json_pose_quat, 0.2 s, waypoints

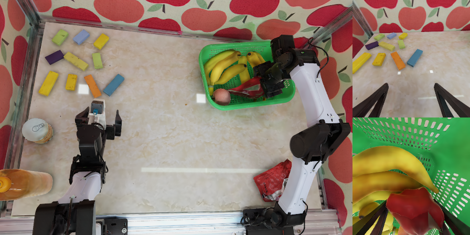R 491 -307 76, 8 -11 -99, -95 -32 -4, 80. L 378 287 68, 88 -8 -46, -10 -99 -1, 89. Camera 149 194 849, 26 -19 -95, -5 -98 19
{"right": {"position": [0.491, -0.307, 0.076], "rotation": [0.024, 0.809, -0.584, 0.065], "gripper": 0.080}, "left": {"position": [0.378, 0.287, 0.068], "rotation": [0.022, 0.853, -0.045, 0.519], "gripper": 0.089}}

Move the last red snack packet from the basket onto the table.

{"right": {"position": [0.483, -0.317, 0.179], "rotation": [-0.036, 0.823, -0.549, 0.143], "gripper": 0.077}}
